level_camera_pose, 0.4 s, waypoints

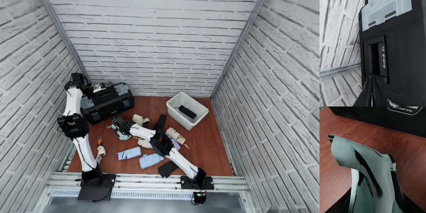R -290 895 482, -47 78 40, 64 -1 77, 62. L -463 689 684, 15 77 62, 40 53 -75, 0. Camera 915, 2 78 63, 100 -3 0
R428724371453578540564499577062 L384672421515577562540553425000

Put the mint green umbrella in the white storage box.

R427725371452578540563499578021 L385672421515576563540554426000
